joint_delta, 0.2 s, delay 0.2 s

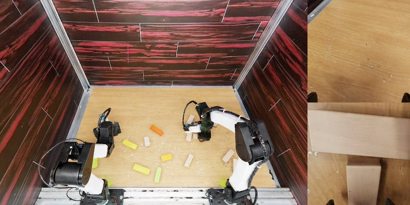R joints 14 107 69 -52 1 -65, 312 -225 27, -2 -2 -100, 98 -18 -1, 53. L joints -3 89 22 35 -20 -11, 365 338 61, 81 29 -50, 33 -94 -1, 90. Camera -109 62 881, 62 0 -78, 0 -100 0

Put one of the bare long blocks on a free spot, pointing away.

R501508482536500511499
